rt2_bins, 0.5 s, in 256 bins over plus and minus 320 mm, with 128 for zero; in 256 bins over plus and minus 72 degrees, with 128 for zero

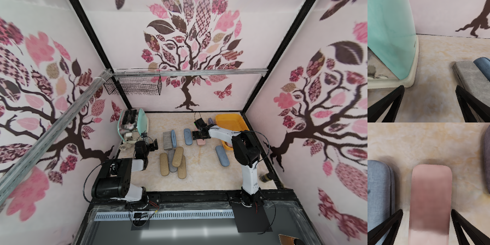R 433 -83 34, 42 5 -91, 9 -100 -1, 92. L 375 317 71, 90 1 -43, 3 -100 4, 94. Camera -57 60 801, 64 -1 -77, -2 -100 -1

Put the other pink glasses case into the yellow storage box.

0 128 128 128 128 128 128 112 128 128 128 128 128 128 1
